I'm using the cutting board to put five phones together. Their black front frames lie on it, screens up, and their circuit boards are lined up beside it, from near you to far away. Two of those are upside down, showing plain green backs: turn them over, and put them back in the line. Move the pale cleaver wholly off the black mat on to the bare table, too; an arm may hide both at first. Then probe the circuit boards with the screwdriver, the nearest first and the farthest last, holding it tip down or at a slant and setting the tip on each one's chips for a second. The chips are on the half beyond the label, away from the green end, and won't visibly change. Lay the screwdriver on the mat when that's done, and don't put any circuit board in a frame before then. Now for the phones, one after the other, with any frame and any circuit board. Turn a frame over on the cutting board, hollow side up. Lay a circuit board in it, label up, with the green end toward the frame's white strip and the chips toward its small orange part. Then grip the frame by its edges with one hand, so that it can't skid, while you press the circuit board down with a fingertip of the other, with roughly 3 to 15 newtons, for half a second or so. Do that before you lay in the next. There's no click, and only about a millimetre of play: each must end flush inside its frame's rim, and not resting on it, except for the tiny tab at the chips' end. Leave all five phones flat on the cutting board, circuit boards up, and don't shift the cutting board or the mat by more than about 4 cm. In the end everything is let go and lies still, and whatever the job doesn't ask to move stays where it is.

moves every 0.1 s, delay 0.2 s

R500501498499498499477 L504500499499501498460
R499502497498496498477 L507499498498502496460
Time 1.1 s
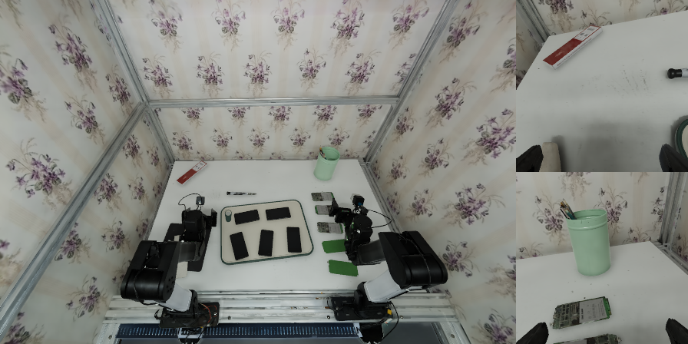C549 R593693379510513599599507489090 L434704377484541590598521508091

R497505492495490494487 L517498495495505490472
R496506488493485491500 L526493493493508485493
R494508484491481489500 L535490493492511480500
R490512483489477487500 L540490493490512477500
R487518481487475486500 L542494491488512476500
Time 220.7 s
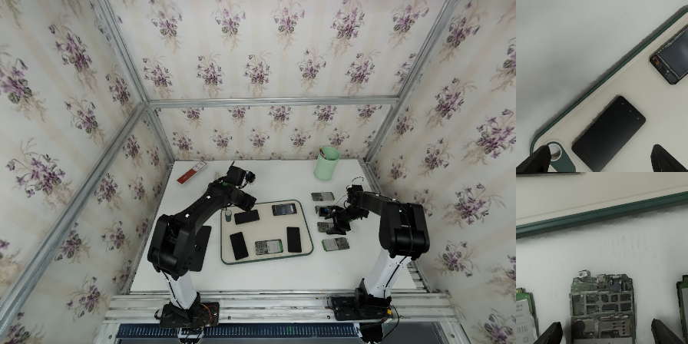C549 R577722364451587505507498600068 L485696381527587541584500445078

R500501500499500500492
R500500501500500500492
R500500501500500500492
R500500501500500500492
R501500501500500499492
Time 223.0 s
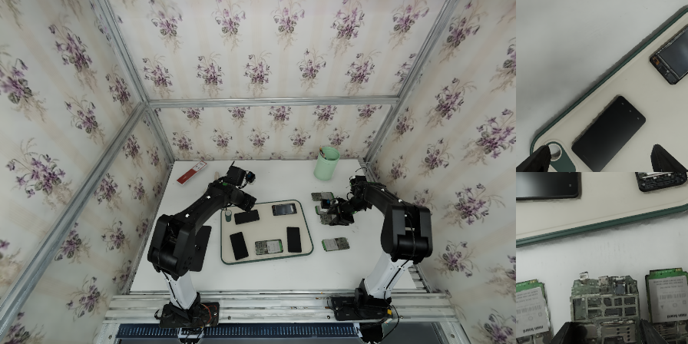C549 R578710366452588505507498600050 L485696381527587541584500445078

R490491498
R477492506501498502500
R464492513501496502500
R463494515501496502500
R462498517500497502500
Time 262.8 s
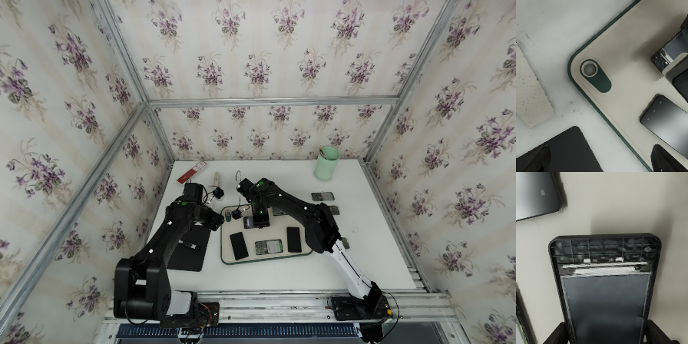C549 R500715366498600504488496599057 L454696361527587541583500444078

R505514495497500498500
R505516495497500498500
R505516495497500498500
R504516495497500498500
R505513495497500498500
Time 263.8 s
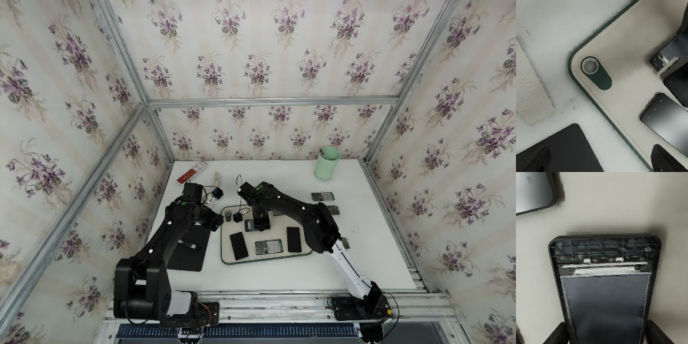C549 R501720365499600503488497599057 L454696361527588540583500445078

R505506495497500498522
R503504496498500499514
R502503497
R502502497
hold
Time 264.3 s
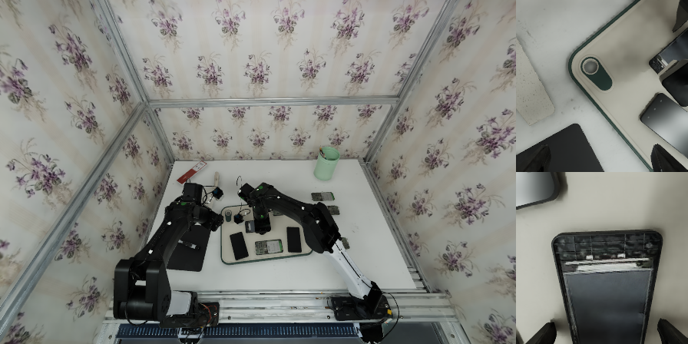C549 R502721364501600501488499599078 L454695361527587540583500445078

hold
hold
hold
hold
R501489500
R500479500
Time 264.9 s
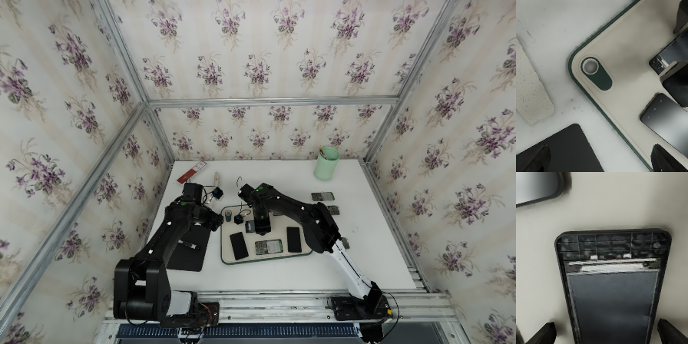C549 R502722364501600501488499599078 L454695361527587540583500445078

R502463500
R502451501
R518463496500500502495
R534477491499500504495
R531486491499500503492
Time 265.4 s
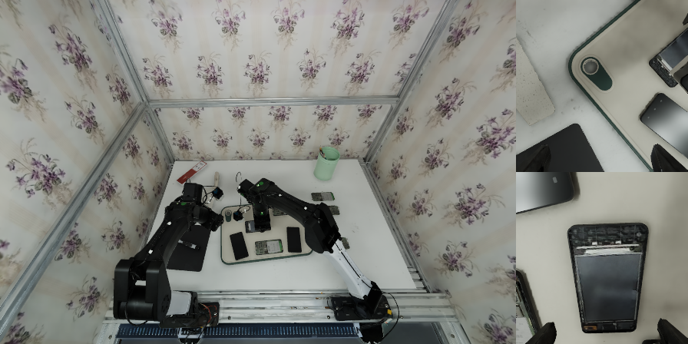C549 R502713364500600501488499599077 L454695361527587541583500445078

R527481502503500509494
R521479508507499513500
R532483500505498513500
R521482505506498512500
R520483507507497512500
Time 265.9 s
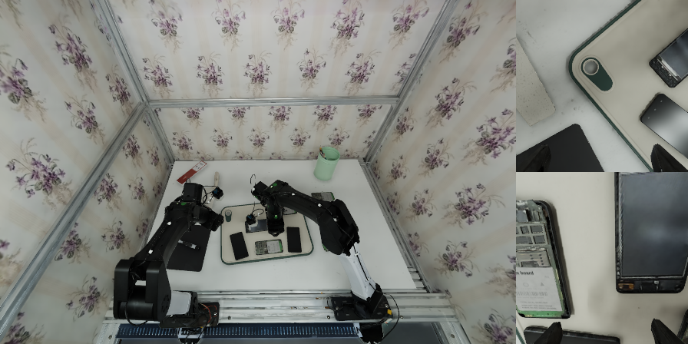C549 R520714356501600493490507599068 L454695361527587541583500445078

R521486505507497512500
R532489499506497512500
R524486504506497511500
R522484506507497512500
R523486504507496512500
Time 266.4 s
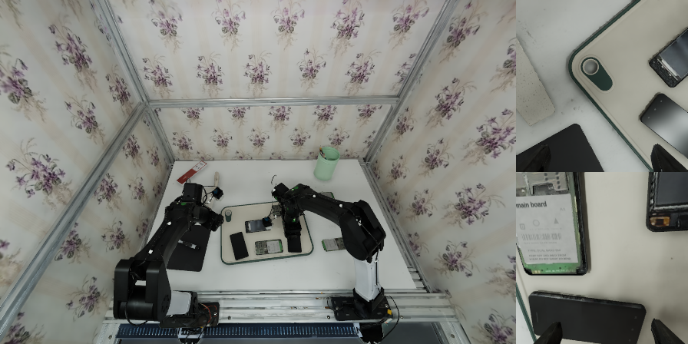C549 R532714353494599492491507599068 L454695361527587541583500445078

R532488497506496511500
R526487501506497509500
R525486503507497510500
R526487502506496510500
R535489497505496510500
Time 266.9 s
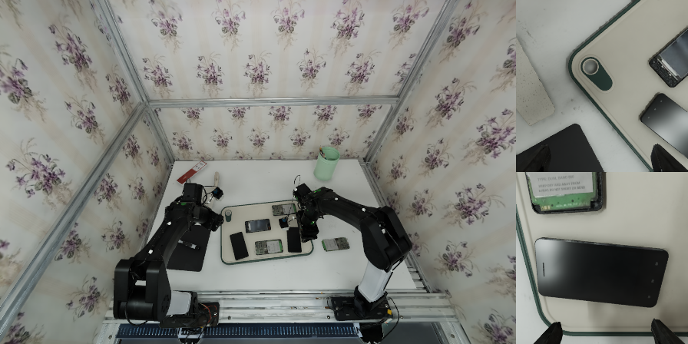C549 R546713350484599494492505600068 L454695361527587541583500445078

R527488500506496509500
R526488499506495509500
R528489498505495509500
R535490495505495509500
R528490496505496507500
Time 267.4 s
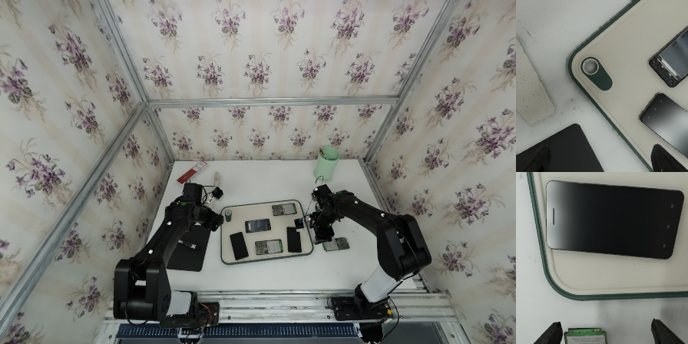C549 R560713347476597493492505600068 L454695361527587541583500445078

R525491494504495507500
R522491493504494507500
R524492492503495507500
R522492492503496506500
R516491493503495505500
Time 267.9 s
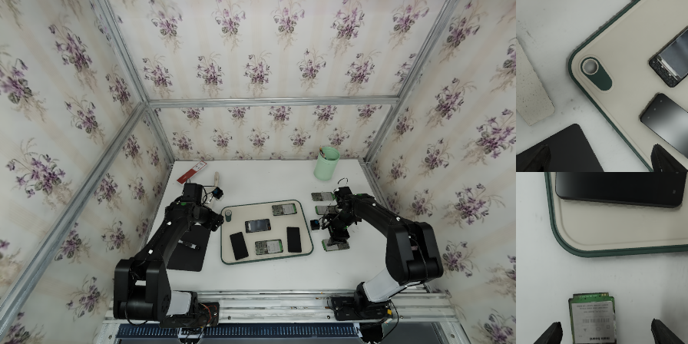C549 R572712346469595495493503600068 L454695361527587541583500445078

R510492494503495504500
R507494495503496503500
R506496495502496503500
R507497496502497502500
R507498497502498502500
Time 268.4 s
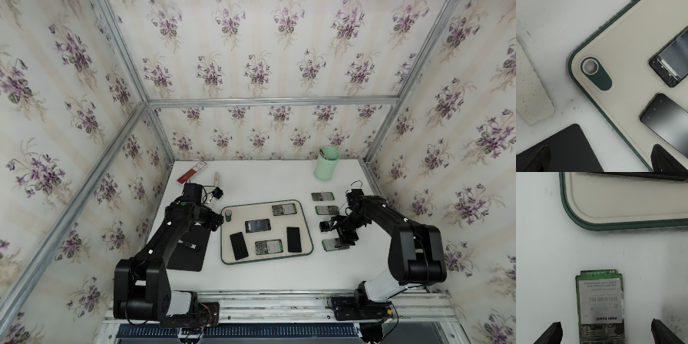C549 R577713344466594495490502600068 L454695361527587541583500445078

R507499496502498502500
R507500496502498502500
R505499498502498502500
R502498500502498502500
R500497501502498502500
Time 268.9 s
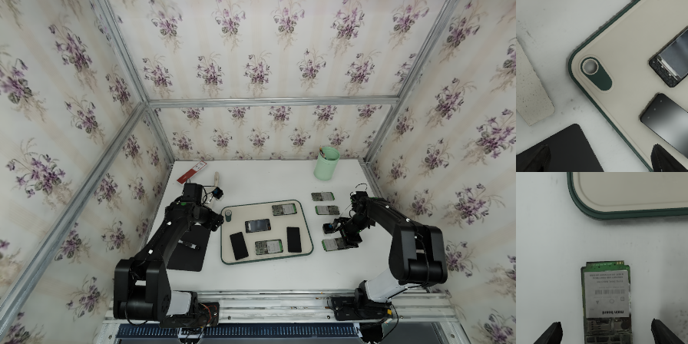C549 R580714343465593494490502599068 L454695361527587541583500445078

R500497501
R500497501
R501497501
R501497501
R500497501
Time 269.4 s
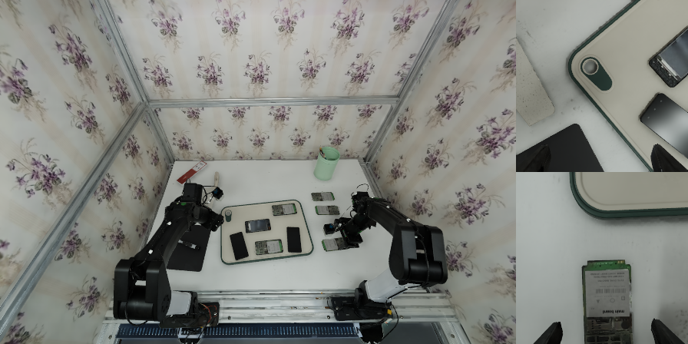C549 R580714343464593495489501599068 L454695361527587541583500445078

R500498500
R500498500
R500498500
hold
hold
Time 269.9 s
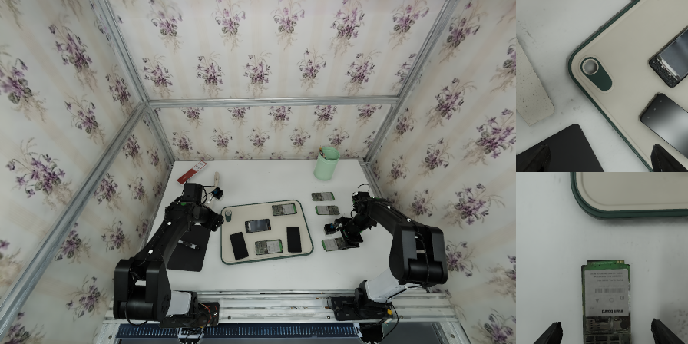C549 R580714343463593495488501599068 L454695361527587541583500445078

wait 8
R500508501
R499516502
R499517502
R499521500
R499522500
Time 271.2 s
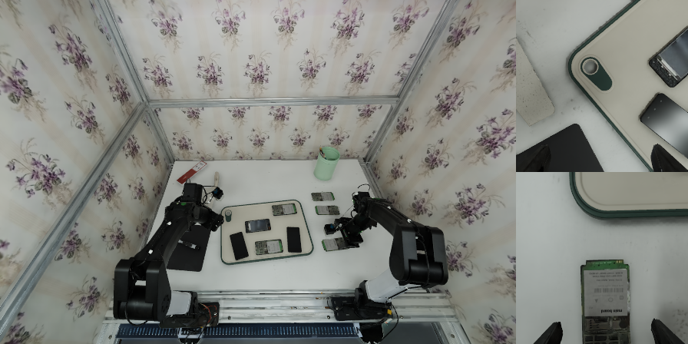C549 R580714343463593496488499599068 L454695361527587541583500445078

R499522500
R499521500499501500500
R499519501
R498519500
R498516500
